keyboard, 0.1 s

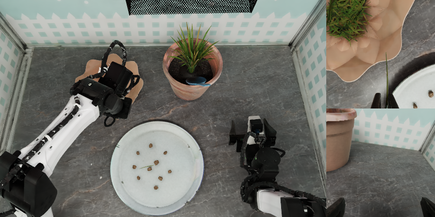R 276 808 302, 4 22 98, 98 -17 0, 94. L -155 786 345, 1 96 27, 97 6 -23, 6. Camera 916, -1 91 40, 100 1 0

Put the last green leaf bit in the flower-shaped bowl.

L> a7 w13 i1 e2 x6
